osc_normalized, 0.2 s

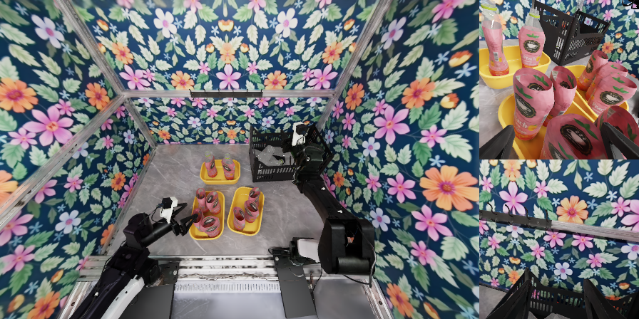R 435 -322 367, 98 11 17, 9 -99 10, 53. L 198 140 170, 58 -77 -27, -72 -64 26, 85. Camera -56 -50 803, 63 -7 -78, -11 -99 0

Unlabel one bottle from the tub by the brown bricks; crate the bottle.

[-0.015, 0.095, -0.033, 0.013, 0.053, -0.024, -0.15, -0.014, 0.011, 0.029, 0.023, -0.023, -0.049, -0.87]
